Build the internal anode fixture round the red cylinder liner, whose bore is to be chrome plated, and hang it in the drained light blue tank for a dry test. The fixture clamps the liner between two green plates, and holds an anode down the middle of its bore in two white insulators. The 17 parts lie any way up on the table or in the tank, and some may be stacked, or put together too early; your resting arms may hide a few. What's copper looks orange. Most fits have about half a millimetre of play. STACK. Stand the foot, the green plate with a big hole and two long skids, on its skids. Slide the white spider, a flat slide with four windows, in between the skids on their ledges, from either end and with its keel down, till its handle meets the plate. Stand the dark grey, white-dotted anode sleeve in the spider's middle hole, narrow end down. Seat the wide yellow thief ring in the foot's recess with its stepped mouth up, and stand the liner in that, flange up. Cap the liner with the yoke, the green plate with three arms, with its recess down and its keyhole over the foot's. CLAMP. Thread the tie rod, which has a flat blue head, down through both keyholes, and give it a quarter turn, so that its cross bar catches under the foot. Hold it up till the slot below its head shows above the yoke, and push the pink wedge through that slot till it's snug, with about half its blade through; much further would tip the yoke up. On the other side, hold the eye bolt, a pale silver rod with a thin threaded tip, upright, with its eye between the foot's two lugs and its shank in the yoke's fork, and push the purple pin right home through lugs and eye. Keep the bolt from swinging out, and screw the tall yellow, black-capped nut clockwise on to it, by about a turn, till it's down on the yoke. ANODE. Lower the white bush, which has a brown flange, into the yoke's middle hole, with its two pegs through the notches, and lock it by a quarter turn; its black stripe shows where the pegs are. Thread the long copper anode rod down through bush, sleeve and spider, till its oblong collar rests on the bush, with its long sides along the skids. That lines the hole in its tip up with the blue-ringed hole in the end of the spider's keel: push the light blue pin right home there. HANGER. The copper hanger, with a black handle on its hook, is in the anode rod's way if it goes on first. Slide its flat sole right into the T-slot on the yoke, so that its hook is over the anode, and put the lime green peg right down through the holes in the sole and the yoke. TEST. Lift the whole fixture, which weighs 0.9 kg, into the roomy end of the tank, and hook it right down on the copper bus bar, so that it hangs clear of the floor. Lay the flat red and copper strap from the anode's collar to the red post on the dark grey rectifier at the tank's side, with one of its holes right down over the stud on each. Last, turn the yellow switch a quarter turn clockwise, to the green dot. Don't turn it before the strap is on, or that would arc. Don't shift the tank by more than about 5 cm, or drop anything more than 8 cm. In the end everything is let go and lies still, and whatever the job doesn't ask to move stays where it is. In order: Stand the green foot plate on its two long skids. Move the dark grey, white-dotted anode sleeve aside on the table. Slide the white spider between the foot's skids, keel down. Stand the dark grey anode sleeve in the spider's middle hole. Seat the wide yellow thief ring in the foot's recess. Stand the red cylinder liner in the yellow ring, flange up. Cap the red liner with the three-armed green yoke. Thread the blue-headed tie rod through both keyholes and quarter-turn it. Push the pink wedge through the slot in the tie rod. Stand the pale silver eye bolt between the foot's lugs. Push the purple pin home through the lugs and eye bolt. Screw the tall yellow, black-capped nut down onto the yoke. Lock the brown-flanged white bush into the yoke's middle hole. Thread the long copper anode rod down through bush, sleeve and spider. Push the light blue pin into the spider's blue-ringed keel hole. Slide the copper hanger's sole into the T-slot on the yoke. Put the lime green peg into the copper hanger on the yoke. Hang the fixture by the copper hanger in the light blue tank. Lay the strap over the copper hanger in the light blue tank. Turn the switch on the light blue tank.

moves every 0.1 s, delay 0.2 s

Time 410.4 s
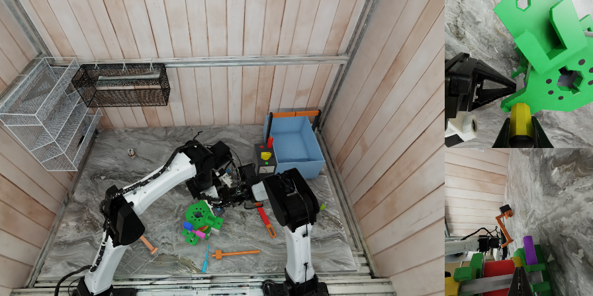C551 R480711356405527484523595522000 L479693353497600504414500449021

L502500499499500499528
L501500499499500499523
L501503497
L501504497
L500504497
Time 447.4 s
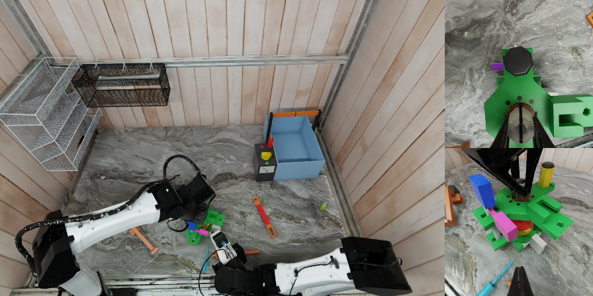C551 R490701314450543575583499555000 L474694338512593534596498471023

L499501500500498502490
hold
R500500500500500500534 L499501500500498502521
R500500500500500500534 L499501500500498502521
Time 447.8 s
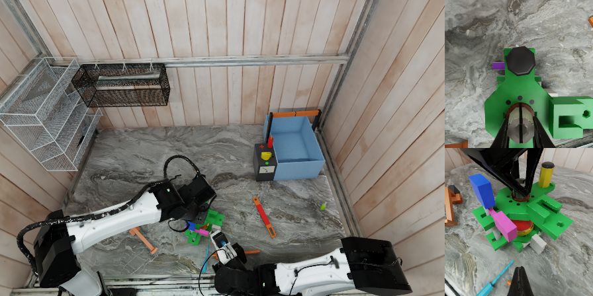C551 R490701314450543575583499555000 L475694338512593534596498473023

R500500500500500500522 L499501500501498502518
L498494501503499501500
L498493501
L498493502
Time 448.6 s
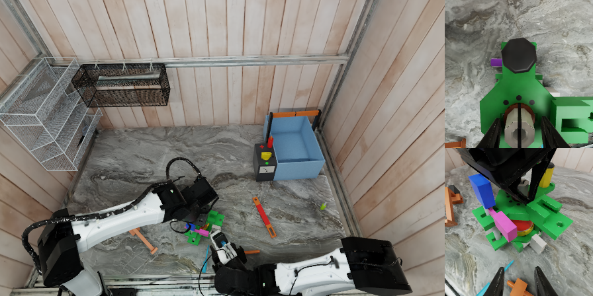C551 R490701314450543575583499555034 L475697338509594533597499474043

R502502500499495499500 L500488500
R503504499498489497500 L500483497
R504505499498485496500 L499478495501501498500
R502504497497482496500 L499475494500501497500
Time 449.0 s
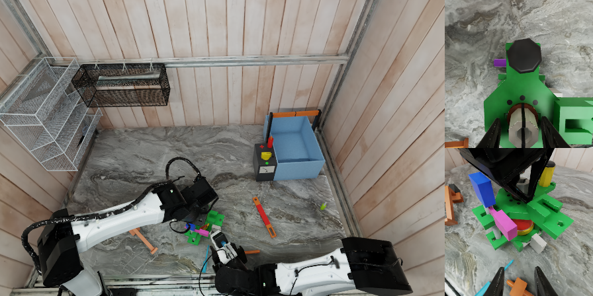C551 R491701315449544574582499557034 L474696338508594534597501475043

R500506494497479494500 L497476495
R500508492497477493500 L495477496499502498500
R500510491497476492500 L486475502498505498500
R501512489497475491500 L477471508498508498500
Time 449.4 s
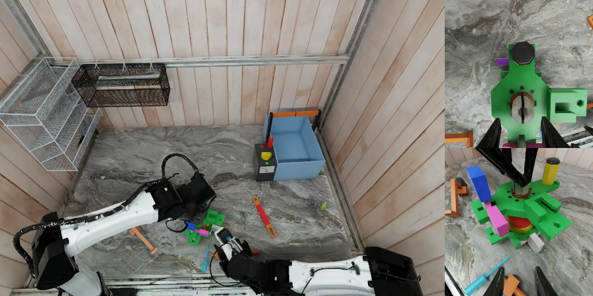C551 R493702316441546567575499566034 L473690337510593535597500474043

R501513488497475491500 L461468516499514498500
R501512487497474491500 L450467522500519498500
R501512486497473492500 L446487520501523498500
R501511485496472492500 L448508515502527499500
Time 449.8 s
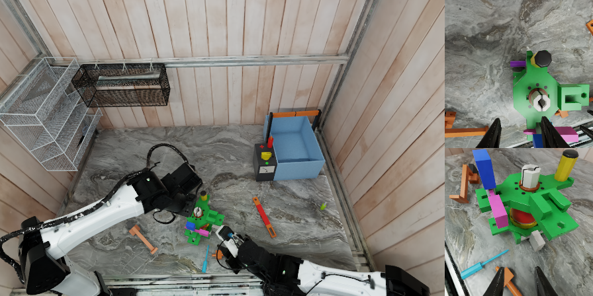C551 R495704317434552555562496578034 L464681341512593534595498470043

R500509484496471493500 L460530507503527500500
R499506484496470494500 L473536506504526498500
R498501485497469496500 L487529508507523496500
R497498486497468497500 L493520510509519494500
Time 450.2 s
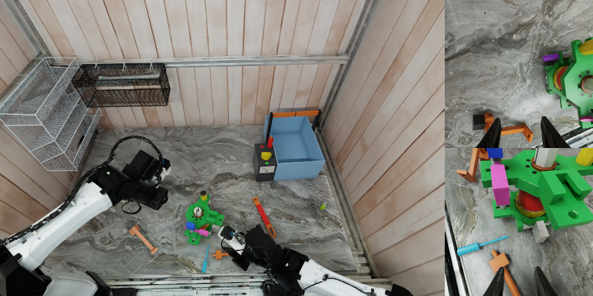C551 R499709317431560540547494588034 L443683345515594532590500456043

R496496486498469498500 L502508510508514494500
R496496485498470499500 L508500509507510494500
R498496485498471500500 L511497508505508494500
R500498486497472499500 L509498506504505495500
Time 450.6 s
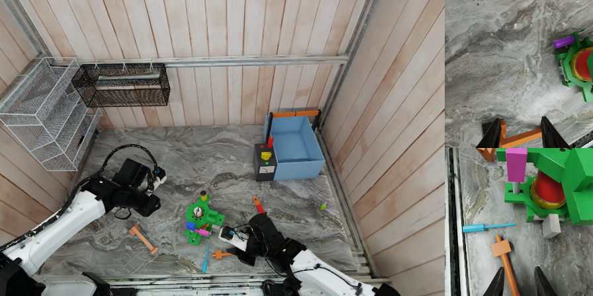C551 R501712316429567522525495597034 L437691345519593532583502445043

R500501488497475500500 L508499504502504495500
R500505487497477501500 L507499504502503495500
R499503487497483502500 L505500503501503496500
R497497489498488503500 L504500502501502497500
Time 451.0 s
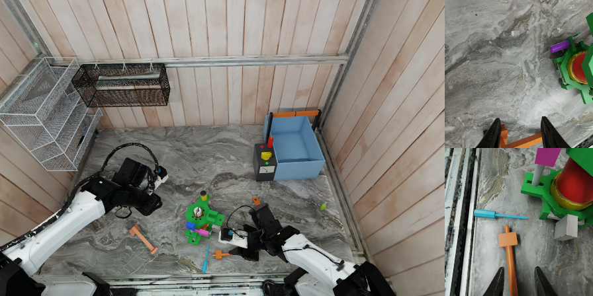C551 R502715315431572505504497600034 L438690346523591534581502441043

R495491492498493505500 L502500501
R495490494497495505500
R496491494496497504500
R496492495496497504500
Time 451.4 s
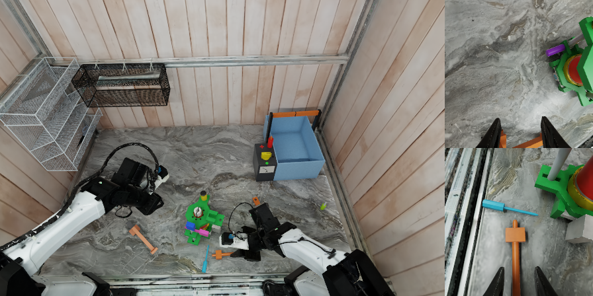C551 R502717314431573498494497600034 L439690347526590534580500440043

R497494496497498503500
R499497496497499502500
R500499497
hold
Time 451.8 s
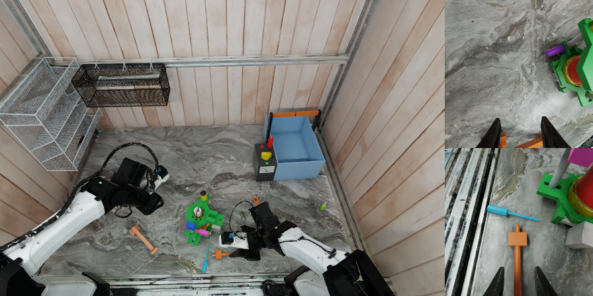C551 R501715313429570496492498600034 L439690347527590534580499440043

hold
hold
hold
R500507502
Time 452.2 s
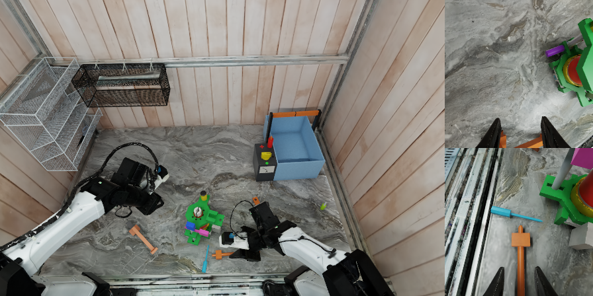C551 R501714312429570494491500600034 L439690347527590534580499440043

R500514502502500500500
R500519502
R501522501502500500500
R501520500
R500517501
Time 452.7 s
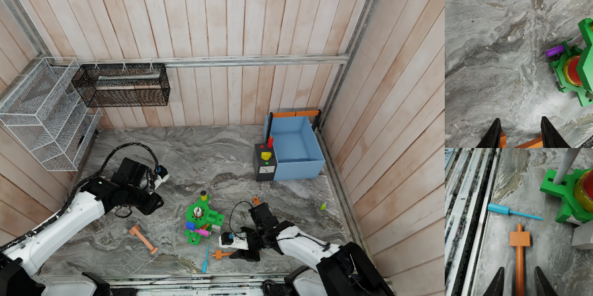C551 R501718313429570493491501600034 L439690347527590534580499440043

R500511501503500501500
R500507501
R501504500
R501504499
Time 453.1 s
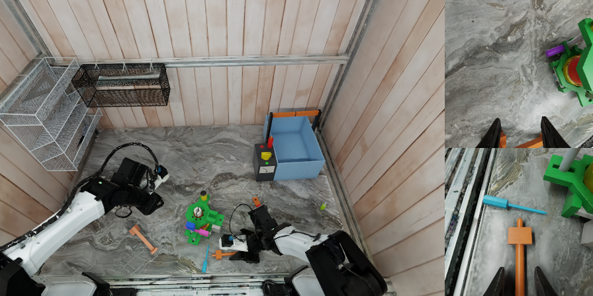C551 R501722313429570493491501600034 L439690347527590534580499440043

R502504497
R502504497
R502504497
R501502498
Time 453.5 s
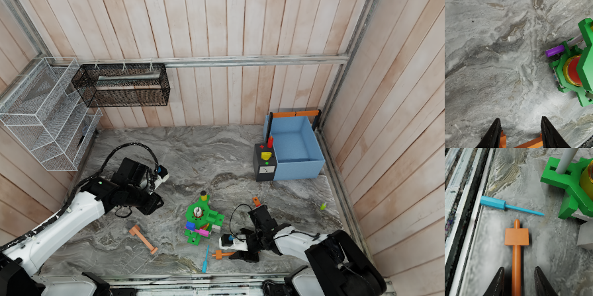C551 R501722313429570494491499600034 L439690347527590534580499440043

hold
hold
hold
hold
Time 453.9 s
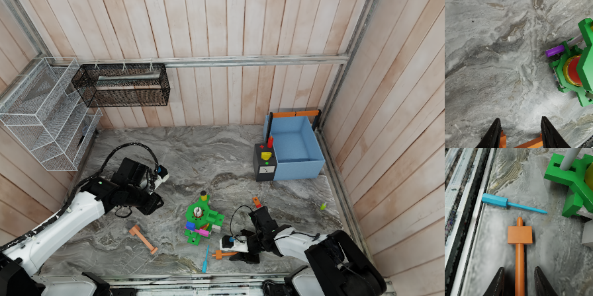C551 R501723313429570494491499600034 L439690347527590534580499440043

R500500500500500500467
R500500500500500500467
R500500500500500500487
R500500500500500500492
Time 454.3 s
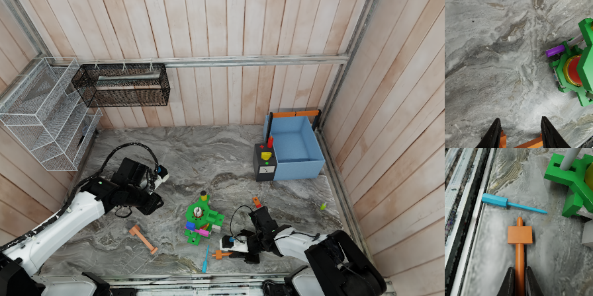C551 R501723313429570494491499600012 L439690347527590534580500440043

R500500500500500500492
R500500500500500500492
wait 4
L500485499500500500507
L499471499500500500507
L503447500500496498500
L507428503501492495500
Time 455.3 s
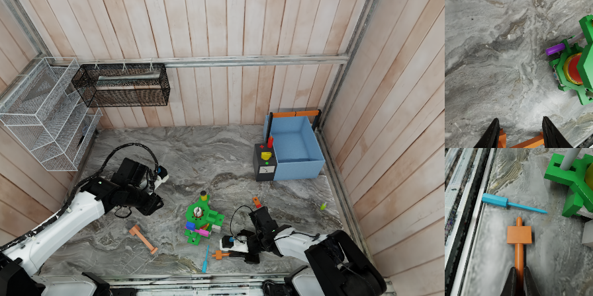C551 R501723313429570494491499600010 L439690346526591533580499440047

L517423502499484489500
L525430500495477485500
L535439497489470479500
L538444497486465476500
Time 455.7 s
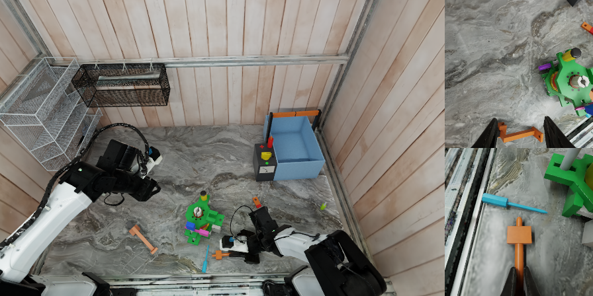C551 R501723313429570494491499600010 L442665349530586541585496447049

L536448495485464474500
L533450493486465473500
L529456490485467473500
L528458490484469474500
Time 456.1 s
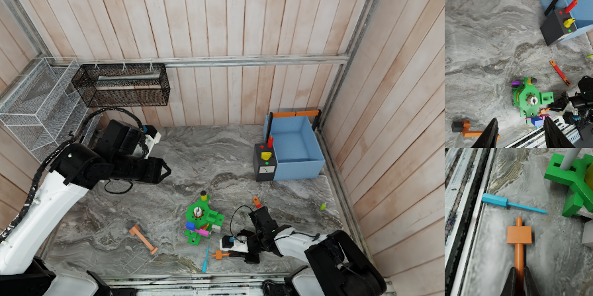C551 R501723313429570494491499600010 L454644348539581545592471474049

L527460488483470473500
L528460486482470471500
L528465480478469469500
L530467477475468466500
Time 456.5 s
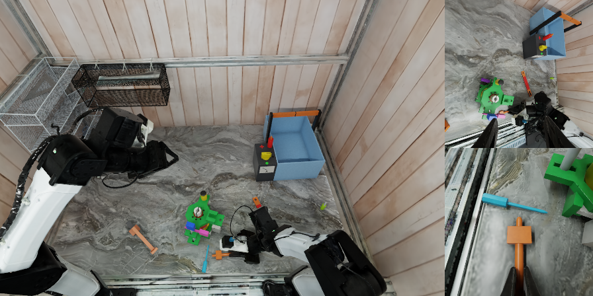C551 R501723313429570494491499600010 L464628345547574548583444504049

L526488484477473474500
L521507492479479482500
L515523501484485492500
L512523505491490496500
